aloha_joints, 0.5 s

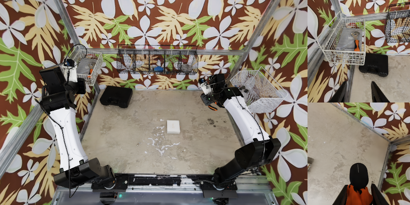R joints 9 92 97 -58 11 -23, 415 -263 280, 61 -8 -79, 35 -86 36, 37. L joints 24 80 105 -49 14 15, 369 428 448, 90 15 -42, 9 -98 -16, 40. Camera -116 60 885, 63 0 -78, 1 -100 0
[0.414, 1.393, 1.827, -0.847, 0.236, 0.256, 0.42, 0.165, 1.614, 1.697, -1.006, 0.187, -0.401, 0.39]

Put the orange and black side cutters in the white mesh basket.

[0.414, 1.393, 1.827, -0.847, 0.236, 0.256, 0.42, 0.081, 1.694, 1.949, -1.100, 0.389, -0.256, 0.00]
